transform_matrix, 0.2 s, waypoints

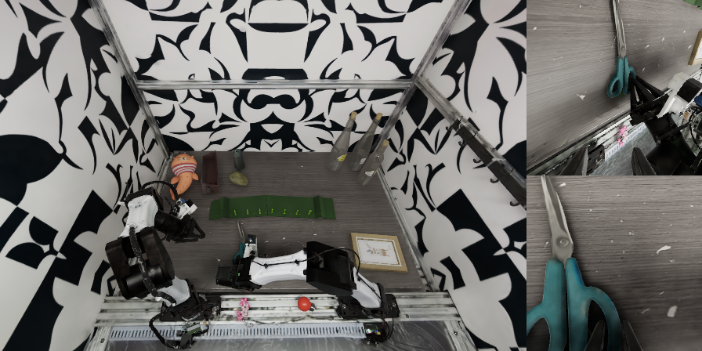R 167 99 19, 63 -7 -77, -8 -100 3, 11. L 203 288 149, -5 -67 -74, 1 -75 67, 34. Camera -122 73 905, 62 -2 -78, -1 -100 1
right matrix: 0.769 -0.075 0.634 0.167 -0.041 -0.997 -0.068 0.099 0.638 0.026 -0.770 0.019; gripper: 0.011
left matrix: 0.998 0.011 -0.054 0.203 -0.027 -0.745 -0.666 0.288 -0.047 0.667 -0.744 0.149; gripper: 0.034

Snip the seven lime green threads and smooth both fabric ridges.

right matrix: 0.784 -0.073 0.616 0.174 -0.067 -0.997 -0.034 0.108 0.617 -0.015 -0.787 0.061; gripper: 0.000
left matrix: 0.999 -0.008 -0.036 0.198 -0.030 -0.751 -0.660 0.260 -0.022 0.660 -0.751 0.128; gripper: 0.033
